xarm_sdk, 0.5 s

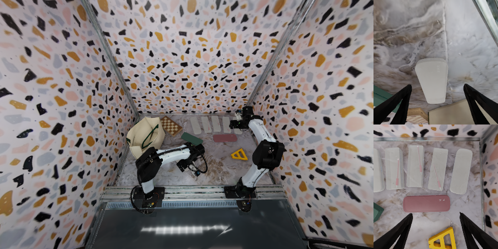R 444 -350 169, 48 1 -88, 1 -100 -1, 88. L 171 58 64, 6 11 -99, -65 76 5, 93. Camera -131 66 885, 64 -2 -77, -1 -100 1
right.set_servo_cartesian([444.4, -349.6, 169.4, -179.6, -28.5, 0.4])
right.set_gripper_position(796)
left.set_servo_cartesian([170.9, 58.0, 64.2, 177.3, 7.0, -140.0])
left.set_gripper_position(841)

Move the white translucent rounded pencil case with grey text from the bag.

right.set_servo_cartesian([368.3, -402.0, 182.7, -177.4, -27.8, 2.3])
right.set_gripper_position(799)
left.set_servo_cartesian([175.2, 49.0, 22.3, 179.7, 10.1, -137.5])
left.set_gripper_position(846)
